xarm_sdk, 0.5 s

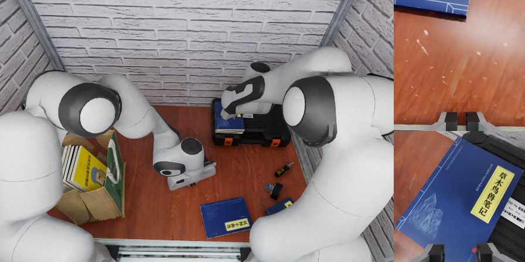R 574 -240 170, 13 8 -99, 53 -85 0, 29. L 308 -39 15, 2 -2 -100, -38 92 -2, 8. Camera -115 -40 891, 63 -1 -78, 1 -100 3
right.set_servo_cartesian([573.9, -239.8, 169.9, -179.9, -9.1, 31.9])
right.set_gripper_position(316)
left.set_servo_cartesian([307.8, -39.3, 15.4, -178.6, 0.4, -157.5])
left.set_gripper_position(89)

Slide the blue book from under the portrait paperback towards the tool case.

right.set_servo_cartesian([573.6, -239.9, 169.8, -180.0, -9.1, 31.9])
right.set_gripper_position(326)
left.set_servo_cartesian([317.1, -36.4, 15.9, -179.8, 0.2, -157.1])
left.set_gripper_position(86)
